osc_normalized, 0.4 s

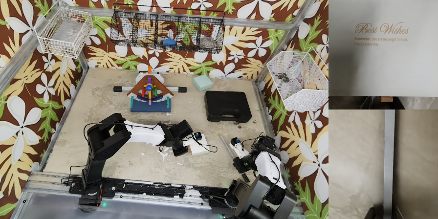R 156 -349 15, 22 11 -97, 43 -90 -1, 21. L 215 -93 14, 15 -45 -88, -95 -31 -1, 27. Camera -158 2 876, 57 2 -82, 8 -100 3

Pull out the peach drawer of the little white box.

[-0.001, 0.002, 0.000, 0.000, 0.000, 0.000, 0.57, -0.003, -0.002, -0.002, 0.001, -0.006, -0.002, 0.41]
